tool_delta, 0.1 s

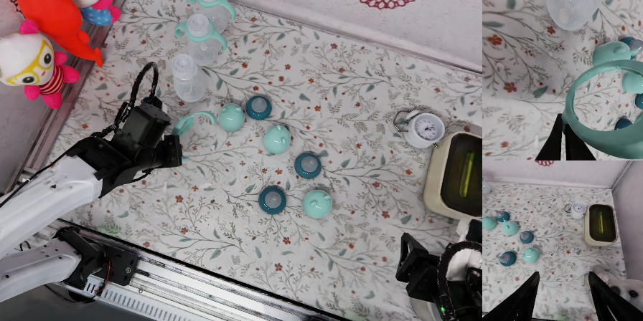R 319 531 -21, 16 72 67, 97 0 -22, 72. L -146 697 190, 29 90 33, 95 -31 1, 6. Camera 762, 1 97 23, 100 -1 0

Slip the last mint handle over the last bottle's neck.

R500500500500500500501 L576529482486531537494
